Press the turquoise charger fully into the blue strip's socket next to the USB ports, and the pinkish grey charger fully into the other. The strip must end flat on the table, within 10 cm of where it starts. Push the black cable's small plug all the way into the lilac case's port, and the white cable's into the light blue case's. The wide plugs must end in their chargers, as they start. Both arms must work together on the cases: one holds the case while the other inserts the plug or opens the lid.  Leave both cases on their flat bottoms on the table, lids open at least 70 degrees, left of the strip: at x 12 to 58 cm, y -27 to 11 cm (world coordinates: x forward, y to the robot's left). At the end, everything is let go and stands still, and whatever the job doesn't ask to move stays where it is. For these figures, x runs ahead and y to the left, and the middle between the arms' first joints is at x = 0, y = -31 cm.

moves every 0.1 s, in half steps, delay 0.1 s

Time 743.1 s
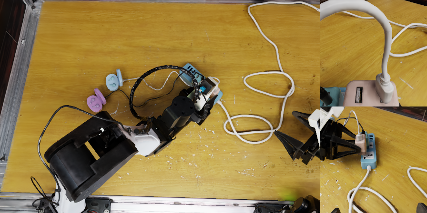C571 R578661289435534568573501569073 L536681319567532567570500429040

L507500505
L507498505
L507498505
L505500503
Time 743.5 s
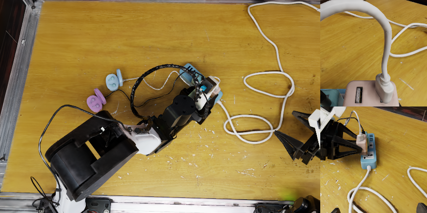C571 R578661289435534568573501569073 L537681319567533566570500429040

hold
hold
hold
hold
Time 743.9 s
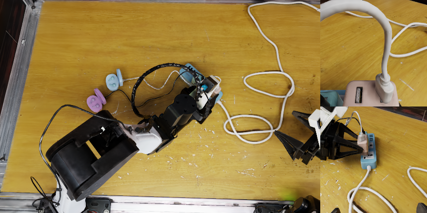C571 R578661289435534568573501569073 L537681320567533566570500429040

L498500500
L498504500
L498508500
L498510500
L498506500500500500490
L496508501
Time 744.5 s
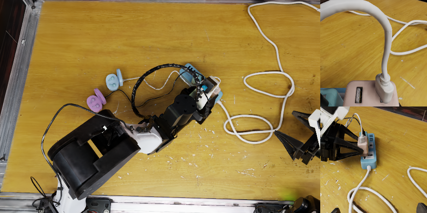C571 R578661289435534568573501569073 L537683320567534566570500429040

L494508501
L494510501
L492512501
L492510501
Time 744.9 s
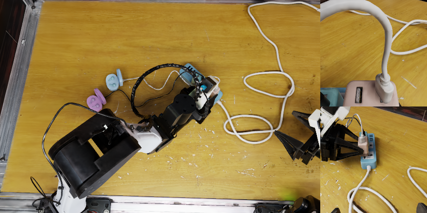C571 R578661289435534568573501569073 L537683320567534566570500429040

L492506501
L490502504
L490502504
L490502504
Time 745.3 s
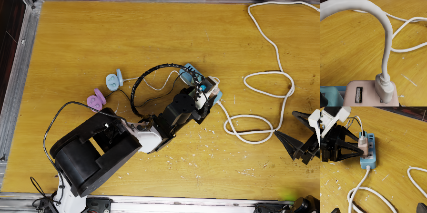C571 R578661289435534568573501569073 L537684320568535565569500428040

L490504504
L490504504
L492508499500498502490
L491512497
